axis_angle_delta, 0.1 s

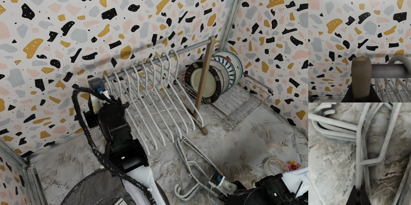R 170 -5 43, 45 16 -88, 33 -94 0, 6. L 568 250 416, 100 -7 -1, -7 -100 -1, 17. Camera 134 338 870, 52 -37 -77, -56 -83 1

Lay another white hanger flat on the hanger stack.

right position: 0.0 -0.6 -0.6; rotation: -0.75 -0.47 -0.47 1.1; gripper: 0.0
left rotation: -0.05 -0.99 -0.14 0.1; gripper: 0.0
